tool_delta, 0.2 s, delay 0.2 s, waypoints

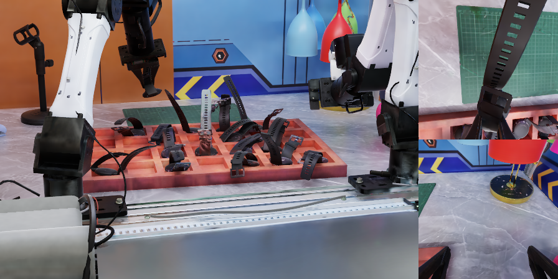R 289 389 1545, -5 40 92, 100 -4 7, 96. L -144 355 1563, 9 92 37, 97 -16 17, 19. Camera 471, 0 30 95, 100 0 0

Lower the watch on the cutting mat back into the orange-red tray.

R500500500500500500500 L454498432502497500495
